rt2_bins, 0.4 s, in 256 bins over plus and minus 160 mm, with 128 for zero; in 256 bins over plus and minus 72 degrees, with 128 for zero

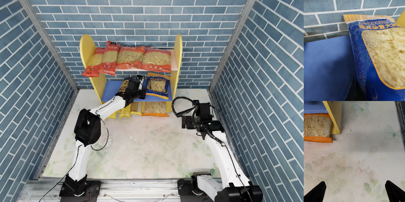R 299 -296 199, 62 0 -79, 0 -100 0, 92. L 562 -9 173, 77 -33 -54, -33 -94 10, 0. Camera -123 -65 881, 64 -1 -77, -1 -100 0

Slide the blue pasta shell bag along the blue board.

0 128 128 128 128 128 128 0 119 138 123 128 130 127 255
